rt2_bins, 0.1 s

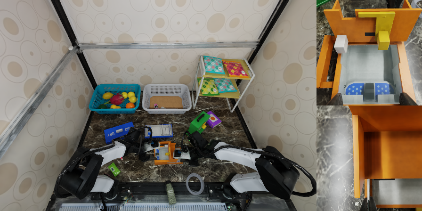R 153 -79 36, -3 54 -84, 100 4 0, 1. L 192 82 59, 2 -78 -63, -100 -3 0, 65. Camera -122 65 875, 64 0 -77, 0 -100 0

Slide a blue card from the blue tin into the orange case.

0 128 130 128 128 128 128 255 128 128 128 128 128 128 75
